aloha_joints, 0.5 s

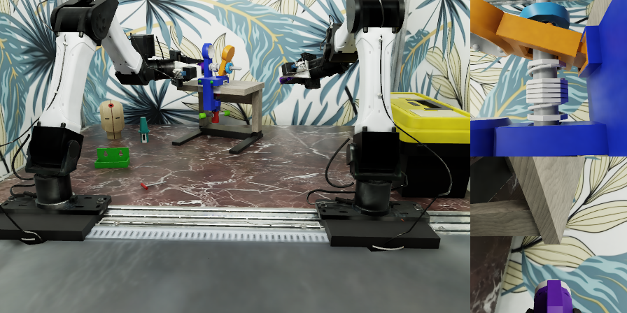R joints -1 112 82 1 -47 -104, 530 -191 205, 60 72 -34, 34 15 93, 24. L joints -10 119 76 46 49 90, 520 78 240, 50 -87 2, 3 -1 -100, 26. Camera -658 -73 354, 95 4 -32, 4 -100 0
[-0.180, 2.081, 1.322, 0.808, 0.857, 1.569, 0.27, -0.015, 1.953, 1.424, 0.021, -0.819, -1.807, 0.25]

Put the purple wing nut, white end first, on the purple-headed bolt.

[-0.190, 2.073, 1.335, 0.756, 0.864, 1.572, 0.16, 0.007, 1.798, 1.212, 0.494, -1.080, -1.878, 0.00]
